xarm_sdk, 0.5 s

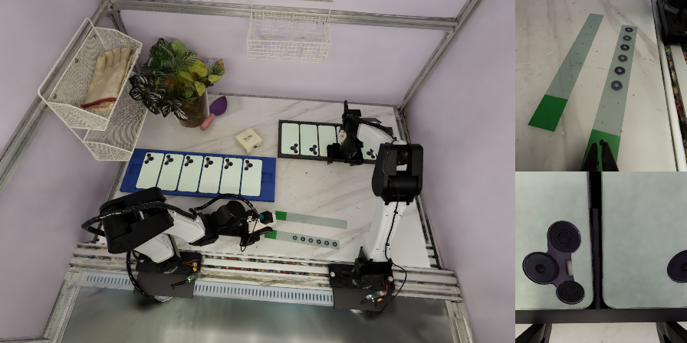R 420 -269 16, 8 0 -100, 0 -100 0, 82. L 119 -4 41, 14 -85 -52, -99 -16 1, 2. Camera -158 34 919, 49 1 -87, 7 -100 2
right.set_servo_cartesian([420.4, -269.1, 16.0, 179.9, -4.5, 0.2])
right.set_gripper_position(761)
left.set_servo_cartesian([118.7, -3.6, 40.8, 179.2, -59.0, -79.9])
left.set_gripper_position(15)

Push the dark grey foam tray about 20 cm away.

right.set_servo_cartesian([461.1, -269.7, 16.4, 180.2, -9.0, 0.1])
left.set_servo_cartesian([118.7, -3.7, 41.1, 179.3, -59.0, -79.9])
left.set_gripper_position(16)
